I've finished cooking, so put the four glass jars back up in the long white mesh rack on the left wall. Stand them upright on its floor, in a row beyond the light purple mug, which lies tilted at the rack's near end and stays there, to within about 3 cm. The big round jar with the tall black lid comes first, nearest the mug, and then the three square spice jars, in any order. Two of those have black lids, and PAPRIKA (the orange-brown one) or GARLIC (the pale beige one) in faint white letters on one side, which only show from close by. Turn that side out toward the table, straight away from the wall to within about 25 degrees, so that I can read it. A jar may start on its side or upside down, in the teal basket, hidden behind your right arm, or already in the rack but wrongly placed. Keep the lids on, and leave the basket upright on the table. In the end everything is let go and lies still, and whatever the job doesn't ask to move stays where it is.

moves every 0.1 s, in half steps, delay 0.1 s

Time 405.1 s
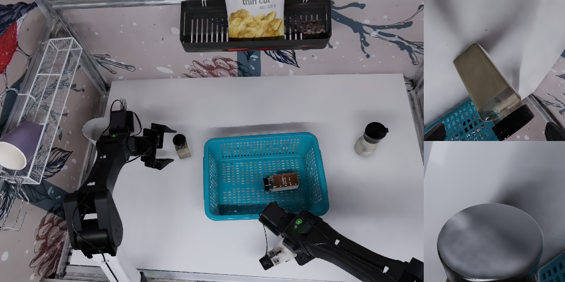C562 R539754288511599508453498588043 L445742367563569535518443580086

L497466514564526524500
L499464516564528524500
L497462518566528524500
L497460518566528524500
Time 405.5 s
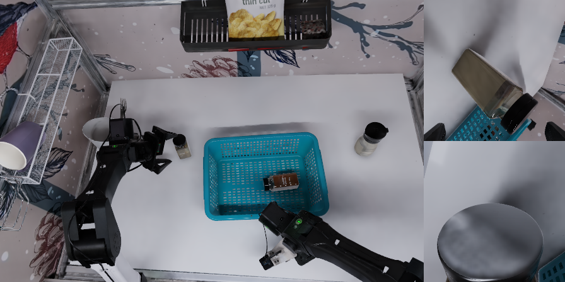C562 R539754288511599508453498588043 L445742365562567541531432566086

L497462516566526524500
L495460516566526524500
L493458517568526523500
L491458517568526523500
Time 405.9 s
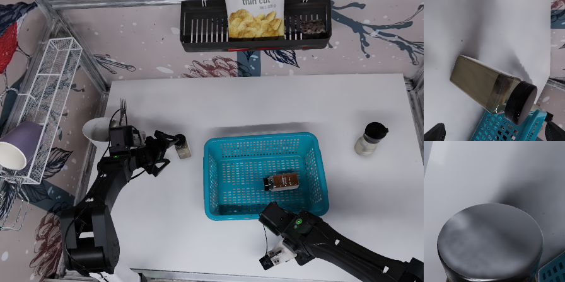C562 R539754288511599508453498588043 L446742363561564547545423546086

L491456515568528523500
L489454517568528523500
L489452515570528523500
L491452513570528521500
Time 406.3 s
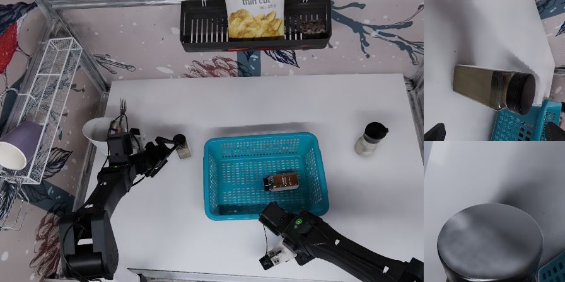C562 R539754288511599508453498588043 L445742361561559553557421523086

L493452511570530521500
L493450513570530521500
L493448511570530523500
L493448511570530523500
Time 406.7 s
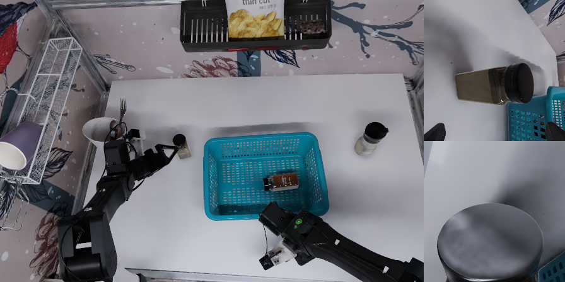C562 R539754288511599508453498588043 L443742360562553557565424499086

L493446509570530523500
L495446508572530523500
L494448506572532523500
L494448506572532525500
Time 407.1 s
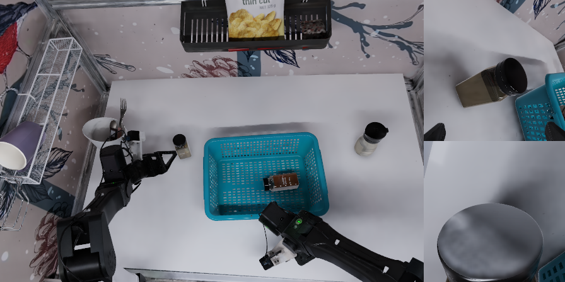C562 R539754288511599508453498588043 L442741358566544561571435471086

L494452506570532525500
L494458504568530523500
L496466502566530524500
L496472502564532524500
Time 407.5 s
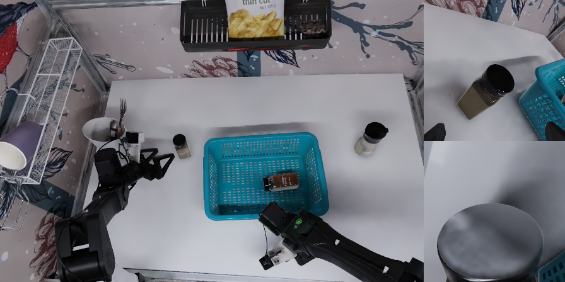C562 R539754288511599508453498588043 L441737358569535563571453448086

L498474500564532526500
L498470500564532526500
L498468500566532526500
L496472502562532524500
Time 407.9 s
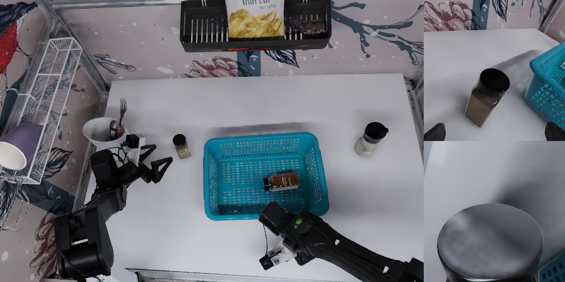C562 R539754288511599508453498588043 L440736358573529561568471432086

L494472504560530522500
L493472511547522517500
L491470515539516513500
L493472513531510510500
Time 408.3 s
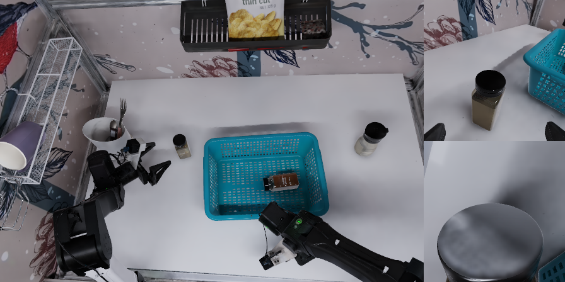C562 R539754288511599508453498588043 L439736357578524558561491421086

L495476510522508506500
L497480508518506505500
L497480508516506503500
L497482508516504503500
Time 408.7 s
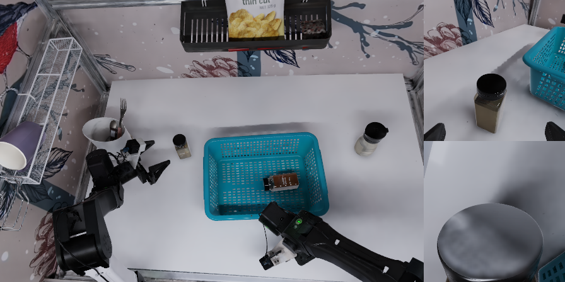C562 R539754288511599508453498588043 L439736357578524558560495420086

L497482508516504503500
L497484508514504503500
L496486506510502501500
L498490504
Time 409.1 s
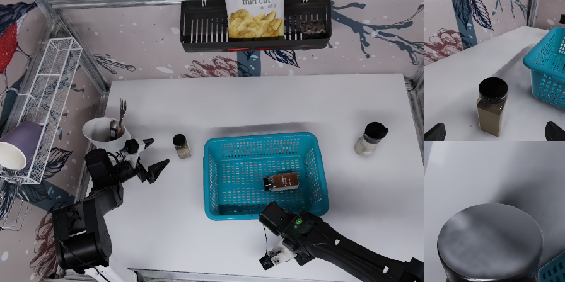C562 R539754288511599508453498588043 L439734358579521558559499419086

hold
hold
L502504498
L500504498
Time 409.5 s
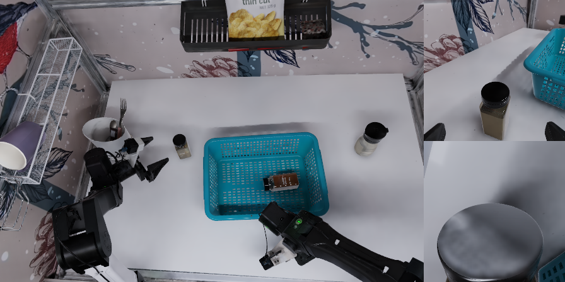C562 R539754288511599508453498588043 L439733359579520558558503419086

L500504498
L500504498
L500504498
L502504498
L500504498
L500504498
R500498494498500502490 L502498506502498498485
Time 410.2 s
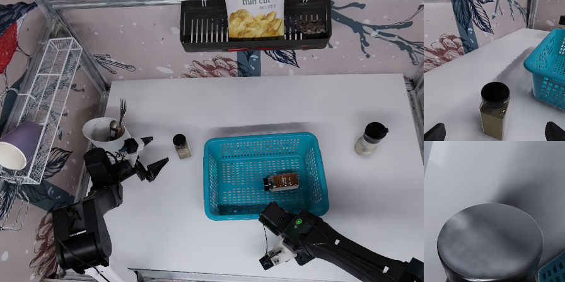C562 R539754288511599508453498588043 L439733359579520558559502419086

R501494488496498506490 L505492516508496495485
R501484484495498510490 L515494521512496493491
R501476478493498517490 L522498523515498491500
R500470474491498521490 L530502522515498489500
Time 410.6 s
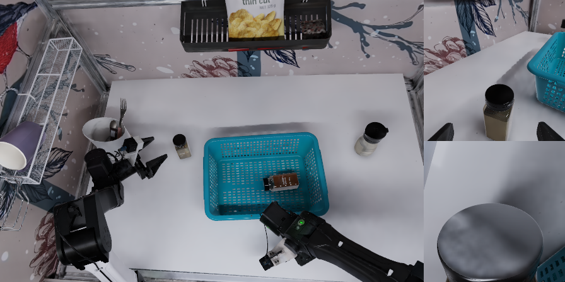C562 R538753287508599509452496588043 L439733360579517559559501420071

R500466472490498523490 L531502520515498489500
R498464474490498525490 L529500520513496489500
R495464478490498525490 L527500520513496489500
R487462485490498527490 L530504526509494491500
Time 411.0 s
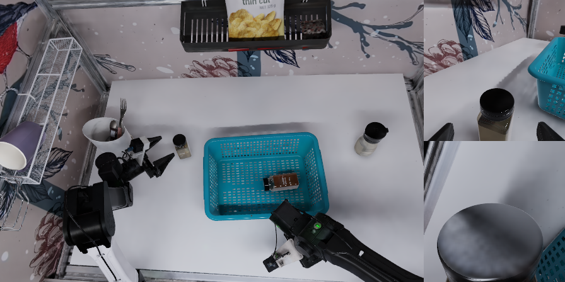C562 R538745285495600507454491588043 L444737363581509558558499419071

R479460491492498529490 L532508530506494494500
R470454502494498530490 L537506538504494496500
R464452506494496534490 L537504542502494498500
R461450513494496534490 L533502538
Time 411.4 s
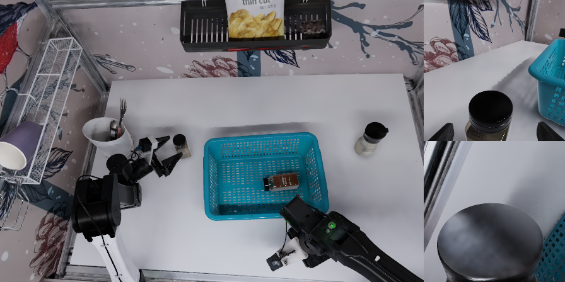C562 R536739285483598505456488589043 L450741366581508558558496419071

R459450515496496536490 L528500532502496502500
R455448519496496536490 L518498523
R451448523498496536490 L511496517504498502500
R448448528499496538490 L505498512
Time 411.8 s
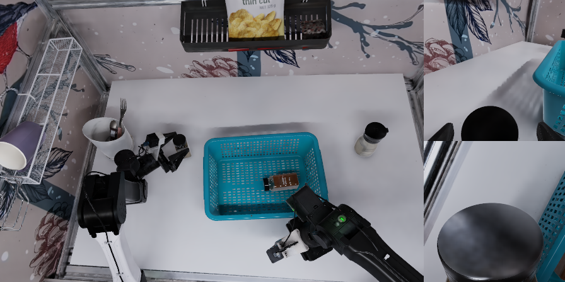C562 R532732288469595505459482589043 L454741368582507557558496418071

R446450530497496538490 L505498512
R444456534494498536490 L505496510
R440456538494498536490 L505496510
R439454542497498538490 L505496510504498502460
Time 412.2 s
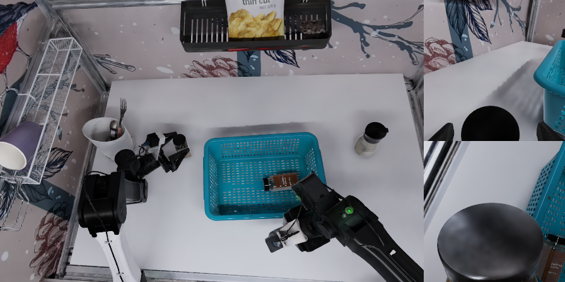C562 R527725292457590504463479590043 L454741369582508557558496418071

R437452546497498538490 L505496510504498502460
R435450550499498540490 L505496508504498502460
R434450555499498540490 L502496506504500502460
R432450555499498540490 L500496504502500500460
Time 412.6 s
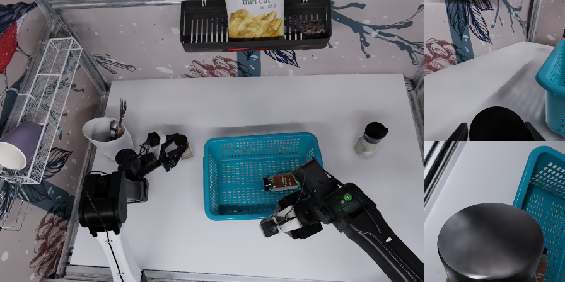C562 R520720299446584503467475591043 L455741369581507558558497419046

R432450557499498542490 L498496502502500500460
R432448559499498542490 L498496500
R432448561499498542490
R432448563499498542490 L498488502500498500490
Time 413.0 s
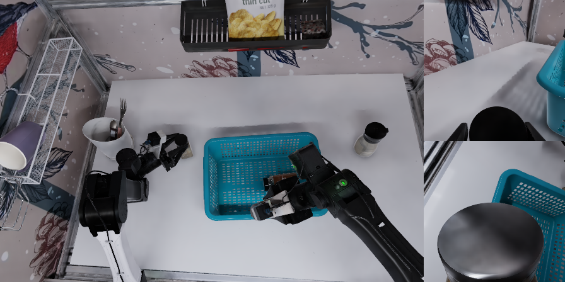C562 R514715306436577502470473592043 L455741370581507558558497419046

R432448563499498542490 L498480502496498500490
R432448563499498542490 L492454505496494500490
R432448563499498542490 L488428507498490498490
R436448560499498540490 L475404510500478500490
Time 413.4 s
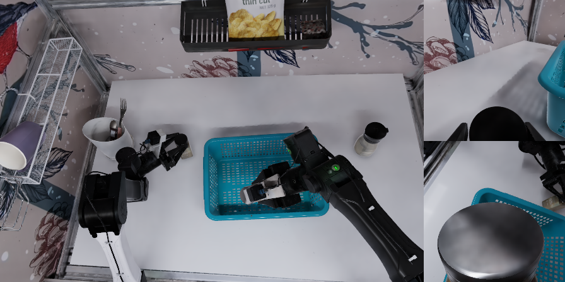C562 R507710314427568502475470592043 L454741370581509559559494420046

R442450558501496540490 L462388509504470500490
R451454547500496536490 L460402505504470500490
R453456545500496534490 L456412503502466498490
R451456547500496534490 L448422502496460498490
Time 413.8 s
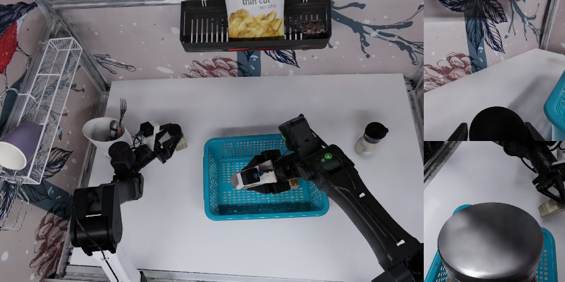C562 R501706321420559502480469593043 L451727372573508568568497427046

R453456547502496534490 L446426500496460498490
R455462549502496532490 L442412498500460498490
R457462549502496532490 L440406498502458498490
R459464547504496530490 L442416498500460498490
